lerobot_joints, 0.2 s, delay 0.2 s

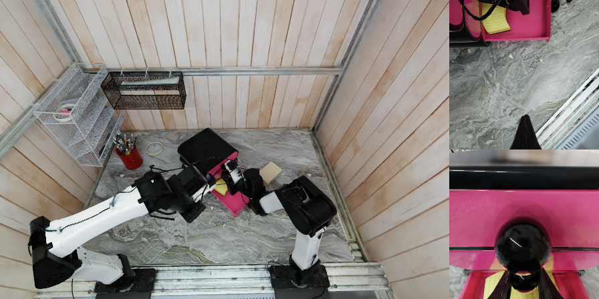R joints 29 105 36 51 -12 -5, 383 -56 95, 70 64 -32, 67 -74 0, 30. L joints -57 81 78 -66 -3 -8, 180 47 208, 24 -27 -93, -74 -67 0, 0. Camera -123 -49 880, 64 0 -77, -2 -100 -1
{"right_j1.pos": 28.7, "right_j2.pos": 105.2, "right_j3.pos": 35.5, "right_j4.pos": 50.7, "right_j5.pos": -12.4, "right_j6.pos": -4.7, "right_grip.pos": 32, "left_j1.pos": -57.2, "left_j2.pos": 81.0, "left_j3.pos": 77.7, "left_j4.pos": -65.8, "left_j5.pos": -3.3, "left_j6.pos": -8.3, "left_grip.pos": 0}

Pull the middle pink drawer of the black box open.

{"right_j1.pos": 27.7, "right_j2.pos": 100.8, "right_j3.pos": 31.7, "right_j4.pos": 48.2, "right_j5.pos": -13.1, "right_j6.pos": -5.5, "right_grip.pos": 29, "left_j1.pos": -57.2, "left_j2.pos": 81.0, "left_j3.pos": 77.7, "left_j4.pos": -65.8, "left_j5.pos": -3.3, "left_j6.pos": -8.3, "left_grip.pos": 0}
